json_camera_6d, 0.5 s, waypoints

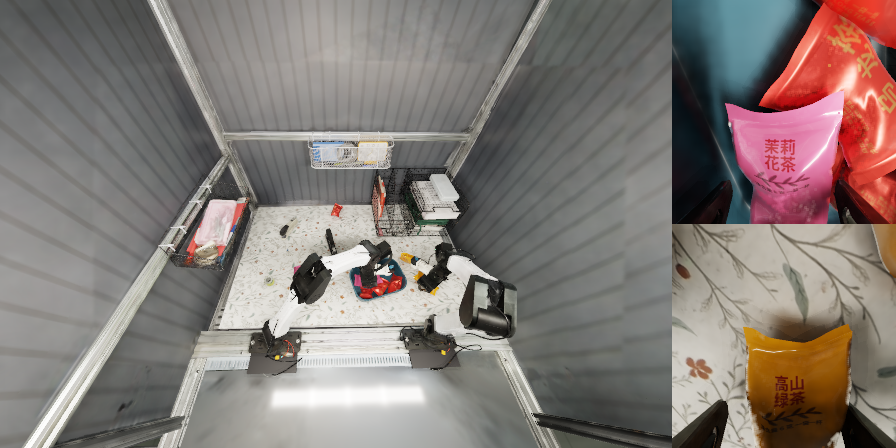R 420 277 875, -4 61 79, 80 -46 39, 74. L 145 253 878, 10 62 78, 7 77 -63, 69. Camera 882, 0 -63 -78
{"right": {"position": [0.420, 0.277, 0.875], "rotation": [-0.597, -0.650, 0.470, 0.801, -0.457, 0.386], "gripper": 0.074}, "left": {"position": [0.145, 0.253, 0.878], "rotation": [0.993, -0.113, -0.032, 0.068, 0.773, -0.631], "gripper": 0.069}}

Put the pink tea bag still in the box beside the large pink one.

{"right": {"position": [0.420, 0.277, 0.874], "rotation": [-0.594, -0.655, 0.467, 0.804, -0.456, 0.382], "gripper": 0.075}, "left": {"position": [0.145, 0.264, 0.889], "rotation": [0.995, -0.103, -0.006, 0.076, 0.769, -0.635], "gripper": 0.043}}
